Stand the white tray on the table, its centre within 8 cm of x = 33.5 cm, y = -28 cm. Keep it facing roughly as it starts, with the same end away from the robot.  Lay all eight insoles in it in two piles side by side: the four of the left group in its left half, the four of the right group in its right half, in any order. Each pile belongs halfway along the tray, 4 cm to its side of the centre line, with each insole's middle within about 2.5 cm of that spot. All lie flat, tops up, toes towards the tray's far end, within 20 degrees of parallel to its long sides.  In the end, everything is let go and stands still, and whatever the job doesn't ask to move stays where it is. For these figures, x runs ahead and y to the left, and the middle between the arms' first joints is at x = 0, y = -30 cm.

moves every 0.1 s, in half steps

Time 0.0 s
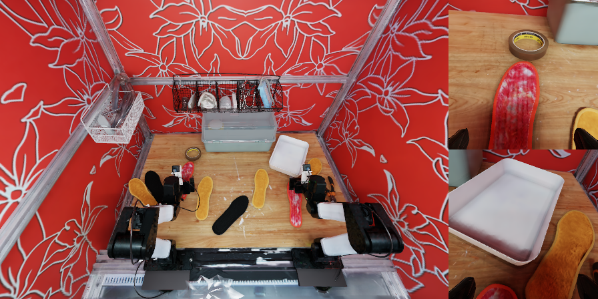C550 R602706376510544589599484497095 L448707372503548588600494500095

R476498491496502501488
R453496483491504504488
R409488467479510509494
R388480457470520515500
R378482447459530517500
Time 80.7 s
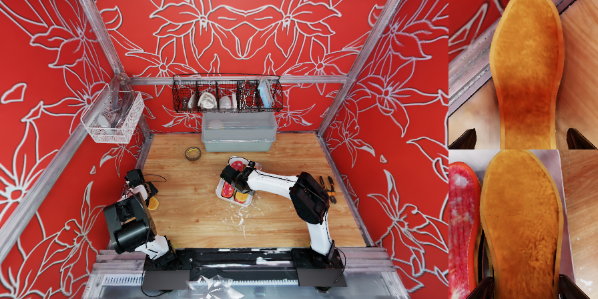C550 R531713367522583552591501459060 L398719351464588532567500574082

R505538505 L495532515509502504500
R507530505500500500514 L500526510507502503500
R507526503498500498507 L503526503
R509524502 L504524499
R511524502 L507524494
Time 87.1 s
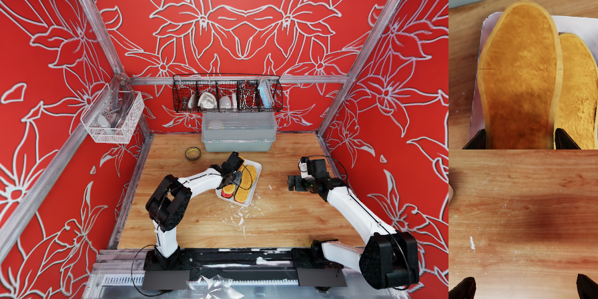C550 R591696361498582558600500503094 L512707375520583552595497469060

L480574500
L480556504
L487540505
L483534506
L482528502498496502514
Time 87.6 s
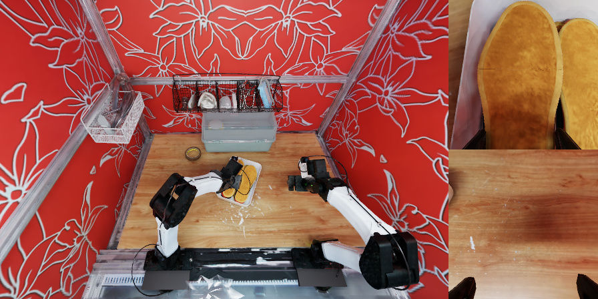C550 R591696361498582558600500503094 L512714375521582553595496469061

L481526498497496503508
L481524496495498505500
L480526492495498505500
L480526492495498505500
L480526492495498505500
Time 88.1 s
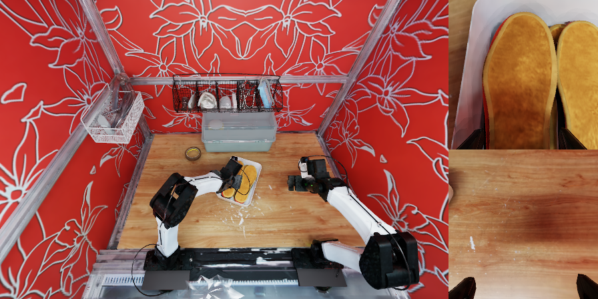C550 R591696361498582558600500503094 L512715375521582554595496469068

L482524492495498505500
L489516494
L493508497
L493480497
L495452497
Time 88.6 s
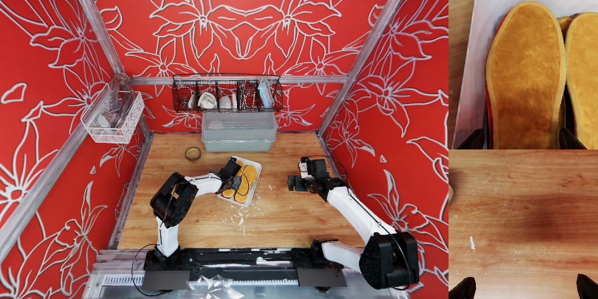C550 R591696361498582558600500503094 L511716375520583553595497469068

L489410494497496503528
L485368495498494500528
L448360487503488497515
L408378473506482499500
L363428452502474502500
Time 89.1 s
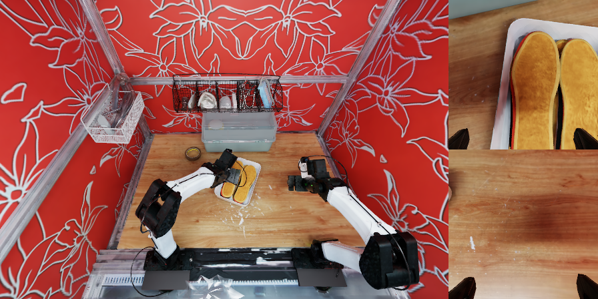C550 R591696361498582558600500503094 L502698374517582555597497475095

L344470440499470504500
L339490437497470505500
L342486442500470502500
L354480452504474499500
L367478453506480499500
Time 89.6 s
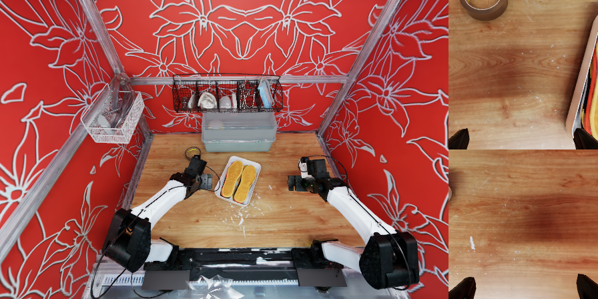C550 R591696361498582558600500503094 L467697363501583556600500498095

L406482463504490499500
L438486468502498498500
L478490482
L499492488499508496500
L510490492501508496500
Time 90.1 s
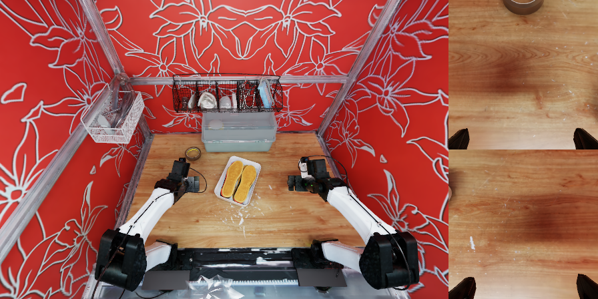C550 R591696361498582558600500503094 L455696359497583556600501504095

L511488494501506496500
L509488494501504496500
L509488494503504495500
L507488496503502495500
L506490499
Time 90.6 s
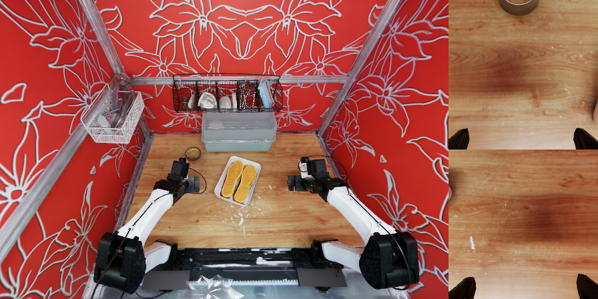C550 R591696361499582558600500503094 L456695358499582557600500502095

L504496499
hold
hold
hold
hold
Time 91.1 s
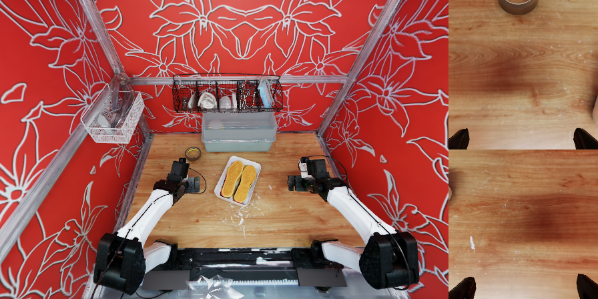C550 R591696361498582558600500503094 L456695358499582557600500502095

hold
hold
hold
hold
hold
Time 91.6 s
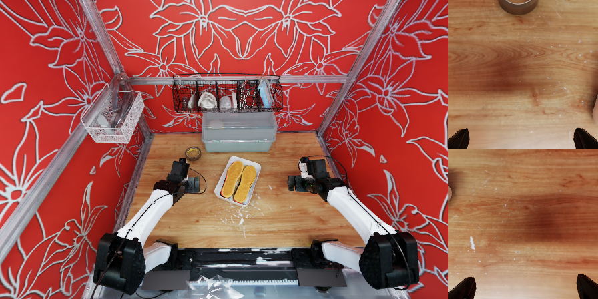C550 R591696361498582558600500503094 L456695358499582557600500502095

hold
hold
hold
hold
hold
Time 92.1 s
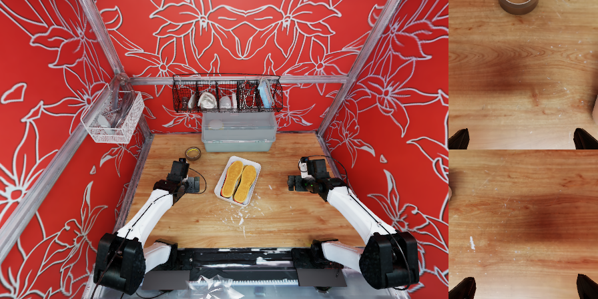C550 R591696361499582558600500503094 L456695358499582557600499502095

done
